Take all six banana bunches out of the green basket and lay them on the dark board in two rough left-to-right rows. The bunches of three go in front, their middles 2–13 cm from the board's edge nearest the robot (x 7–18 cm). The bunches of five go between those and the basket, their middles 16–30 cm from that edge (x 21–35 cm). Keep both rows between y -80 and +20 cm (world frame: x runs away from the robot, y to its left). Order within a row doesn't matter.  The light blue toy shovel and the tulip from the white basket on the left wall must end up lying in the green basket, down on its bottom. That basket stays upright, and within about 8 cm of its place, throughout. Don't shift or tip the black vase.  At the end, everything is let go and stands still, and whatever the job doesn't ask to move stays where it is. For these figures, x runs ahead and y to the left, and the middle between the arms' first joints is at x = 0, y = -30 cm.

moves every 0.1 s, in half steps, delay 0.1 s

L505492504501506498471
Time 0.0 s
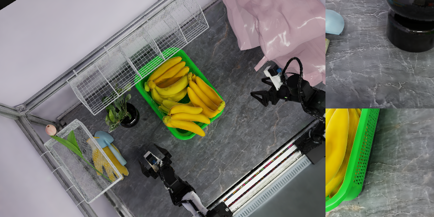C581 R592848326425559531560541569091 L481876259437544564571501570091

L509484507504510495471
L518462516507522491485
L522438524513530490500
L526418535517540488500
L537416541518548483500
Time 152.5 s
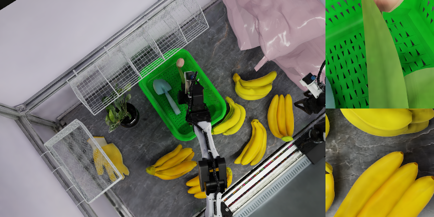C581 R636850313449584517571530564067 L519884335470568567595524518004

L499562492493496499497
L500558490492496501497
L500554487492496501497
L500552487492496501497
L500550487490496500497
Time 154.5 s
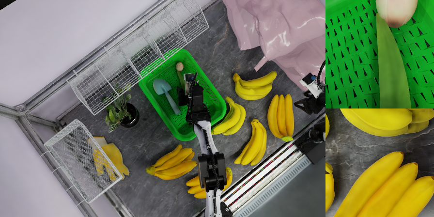C581 R636850313449584517571530564067 L519893334469570564595525519046

hold
hold
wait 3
L507482485
L514466468
L520438442
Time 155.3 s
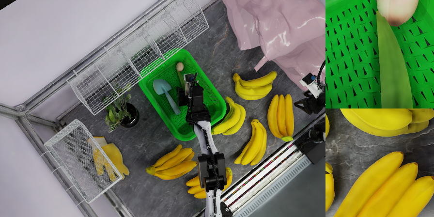C581 R636850313449584517571530564067 L520893332469570564595525519046

L526412424
L513396421
L497394425507500501500
L486410423
L484430419
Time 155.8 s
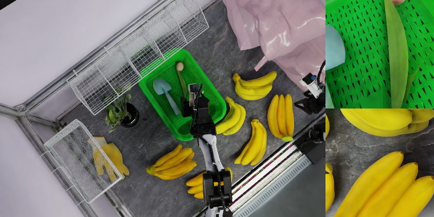C581 R636850313449584517571530564067 L523877318469569565595525519046

L479440416
L479438416
L484436417
L486434416497506500500
L488440417496506499500
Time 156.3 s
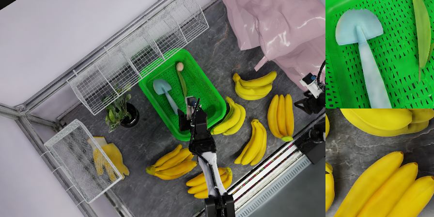C581 R636850313449584517571530564067 L519865302467568565594524522046

L489446416496506499500
L491456423493506499500
L493464427493506499500
L498470438493508499500
L497476442493508499500
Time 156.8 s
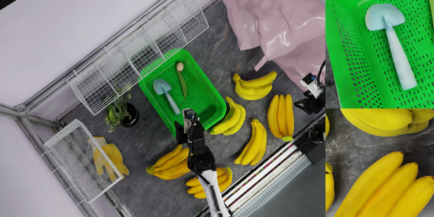C581 R636850313449584517571530564067 L515854289466568565594525523046

L499480449494508498500
L500482454494506498500
L503490467494506498500
L506496476496506499500
L507500485496506499500
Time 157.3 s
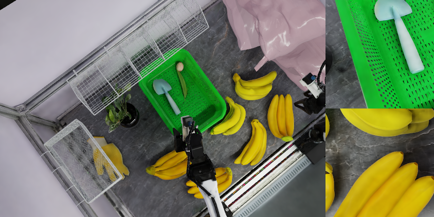C581 R636850313449584517571530564067 L514851283467569565594525522046

L504500488496506499500
L503496490497506500500
L505496491
L503494492
L504494495
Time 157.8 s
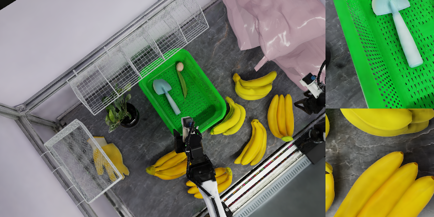C581 R636850313449584517571530564067 L515851282468570564595525520046

hold
hold
hold
hold
hold
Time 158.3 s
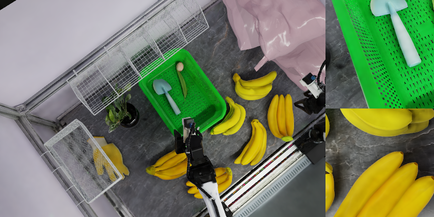C581 R636850313449584517571530564067 L515850282469570564595525519046

hold
hold
hold
hold
hold
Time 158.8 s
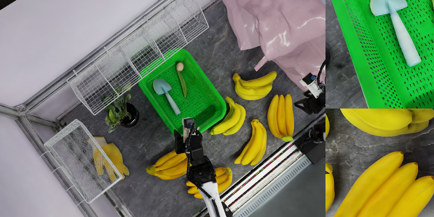C581 R636850313449584517571530564067 L515851282469570564595525519046

hold
hold
hold
hold
hold
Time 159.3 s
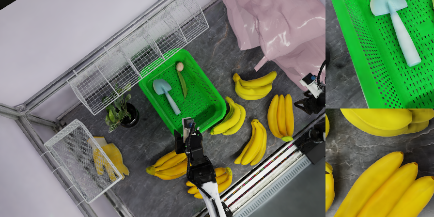C581 R636850313449584517571530564067 L515851282469570564595525519046

done
